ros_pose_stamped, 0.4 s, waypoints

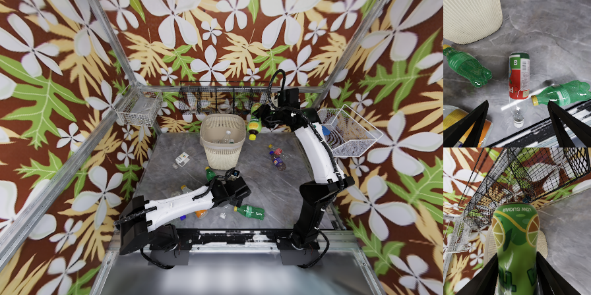R 485 -117 378, 71 42 -56, -7 -75 -66, 54. L 190 20 129, 39 -18 -90, -43 -90 0, 95. Camera -48 64 797, 63 0 -78, 0 -100 0
right_pose: {position: {x: 0.4848, y: -0.1170, z: 0.3782}, orientation: {x: -0.869, y: 0.167, z: -0.348, w: 0.311}}
right_gripper: {position: 0.0537}
left_pose: {position: {x: 0.1905, y: 0.0202, z: 0.1291}, orientation: {x: 0.952, y: -0.213, z: 0.217, w: 0.048}}
left_gripper: {position: 0.0952}

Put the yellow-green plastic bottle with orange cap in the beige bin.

right_pose: {position: {x: 0.5116, y: -0.0395, z: 0.3991}, orientation: {x: -0.822, y: 0.133, z: -0.452, w: 0.320}}
right_gripper: {position: 0.0131}
left_pose: {position: {x: 0.1870, y: 0.0198, z: 0.1065}, orientation: {x: 0.958, y: -0.211, z: 0.191, w: 0.034}}
left_gripper: {position: 0.0959}
